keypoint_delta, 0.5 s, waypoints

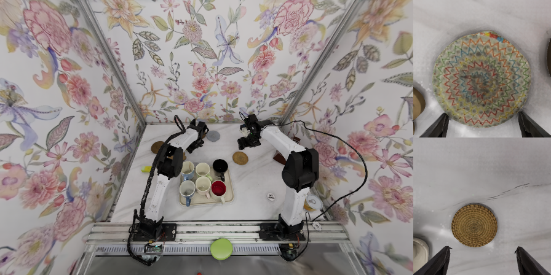R 247 681 497, -6 97 22, 96 0 27, 78. L -95 778 555, -21 95 24, 70 -3 72, 77. Camera 793, 0 77 64, 100 0 0

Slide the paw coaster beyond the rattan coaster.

R500500500496500499504500502 L486534512485497508478489502
